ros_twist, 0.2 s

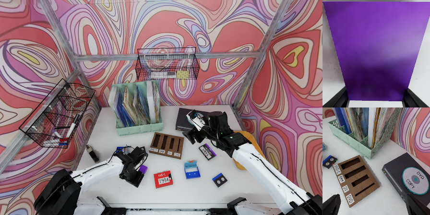R 340 -125 254, 64 53 -56, 69 -72 12, 89. L 160 186 25, 0 0 -100, -42 -91 0, 70. Camera -89 3 843, 70 3 -71, 1 -100 -3

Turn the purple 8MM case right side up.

right_twist: {linear: {x: 0.000, y: 0.000, z: 0.000}, angular: {x: 0.00, y: 0.00, z: 0.00}}
right_gripper: {position: 0.090}
left_twist: {linear: {x: 0.014, y: -0.023, z: 0.090}, angular: {x: -0.25, y: -0.02, z: -0.09}}
left_gripper: {position: 0.029}
